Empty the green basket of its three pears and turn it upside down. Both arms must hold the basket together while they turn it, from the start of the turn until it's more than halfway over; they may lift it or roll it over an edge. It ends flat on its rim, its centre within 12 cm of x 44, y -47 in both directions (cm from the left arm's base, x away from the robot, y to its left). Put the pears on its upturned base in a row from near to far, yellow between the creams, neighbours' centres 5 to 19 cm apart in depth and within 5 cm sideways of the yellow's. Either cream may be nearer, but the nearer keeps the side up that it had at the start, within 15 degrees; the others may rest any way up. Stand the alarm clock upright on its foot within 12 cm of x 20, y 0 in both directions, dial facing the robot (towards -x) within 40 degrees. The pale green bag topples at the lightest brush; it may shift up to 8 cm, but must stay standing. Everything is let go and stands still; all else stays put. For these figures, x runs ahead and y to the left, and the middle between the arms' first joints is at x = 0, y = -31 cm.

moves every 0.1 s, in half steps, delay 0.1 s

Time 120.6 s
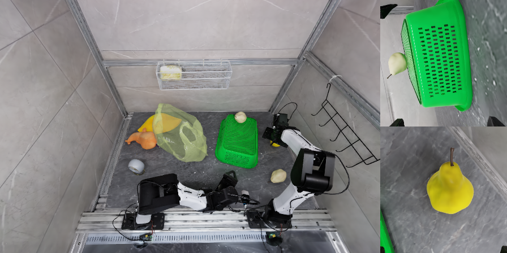C550 R631697385542581540580487441090 L554699327550539577478592468067

R515494506511494494500
R511490507513496496500
R511490507511496496500
R511492507511496496500
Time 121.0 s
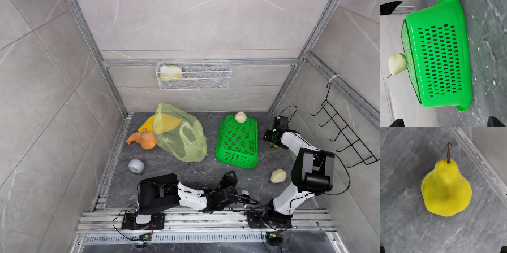C550 R632701384543581541581485444090 L554699327550539577478592468067

R511490507511496496500
R511492507509496497500
R508488506510498499500
R507484508510498499500
